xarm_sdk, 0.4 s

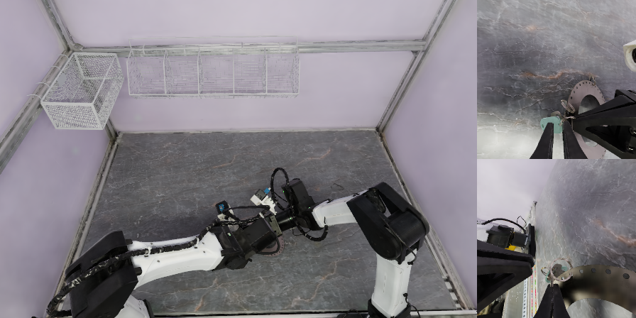R 247 15 70, -25 92 -31, 50 -15 -85, 2. L 233 54 98, 62 -4 -79, 28 -92 27, 9. Camera -119 62 871, 64 -1 -77, -2 -100 0
right.set_servo_cartesian([247.5, 15.0, 70.1, -109.8, -25.1, 23.7])
right.set_gripper_position(18)
left.set_servo_cartesian([232.9, 53.8, 97.9, 161.1, -33.9, 27.9])
left.set_gripper_position(82)

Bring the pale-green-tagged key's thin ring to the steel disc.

right.set_gripper_position(0)
left.set_servo_cartesian([234.5, 49.7, 103.2, 160.2, -34.3, 28.4])
left.set_gripper_position(85)
